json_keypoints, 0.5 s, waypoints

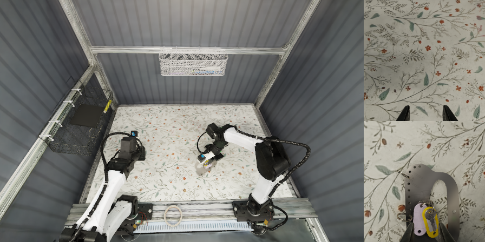R 235 -97 62, -26 34 -90, 83 56 -3, 25. L 275 285 145, 69 0 -72, -1 -100 -1, 36. Camera -119 67 876, 63 -2 -78, -3 -100 1
{"right": {"points": [266.1, -137.2, 170.2, 216.0, -109.1, 62.5, 253.2, -84.2, 60.9]}, "left": {"points": [191.6, 285.2, 231.8, 274.5, 256.7, 145.3, 275.2, 312.7, 145.6]}}

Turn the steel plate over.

{"right": {"points": [273.8, -151.9, 219.2, 220.0, -128.9, 110.2, 269.5, -94.2, 109.8]}, "left": {"points": [191.5, 285.2, 231.7, 274.5, 256.3, 145.2, 275.2, 313.1, 145.5]}}
